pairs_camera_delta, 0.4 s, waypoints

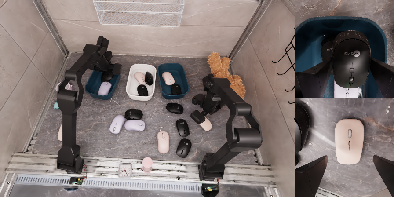R 301 99 837, 9 64 76, 81 -49 32, 76. L -232 -159 968, 7 23 97, 97 21 -12, 56. Camera 821, 2 -52 -85

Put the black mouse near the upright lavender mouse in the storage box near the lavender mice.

R: position x=+0 y=+11 z=+18 rotation rx=-0.2 ry=+0.0 rz=+0.1 grip=-1 | L: position x=+0 y=+10 z=+18 rotation rx=+0.2 ry=+0.2 rz=+0.0 grip=-17
